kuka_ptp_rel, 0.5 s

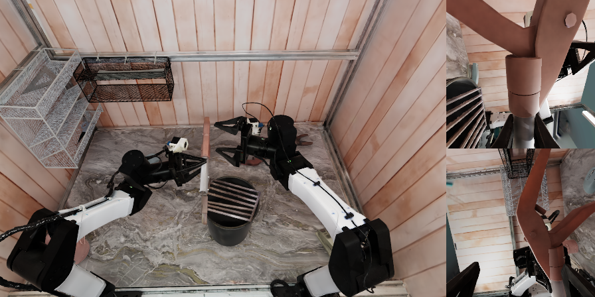R joints 18 84 67 10 -51 93, 363 -52 346, 36 93 -7, -17 -1 -99, 93. L joints -25 90 49 52 56 -98, 309 0 295, 13 -99 10, -3 9 99, 21. Camera -120 -57 884, 64 -1 -77, -2 -100 -1

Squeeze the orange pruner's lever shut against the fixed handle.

R: PTP_REL {A1 0.07, A2 0.02, A3 0.12, A4 0.00, A5 -0.06, A6 0.13}
L: PTP_REL {A1 0.10, A2 0.05, A3 0.00, A4 -0.03, A5 0.14, A6 0.14}
L: GRIP(0.0)
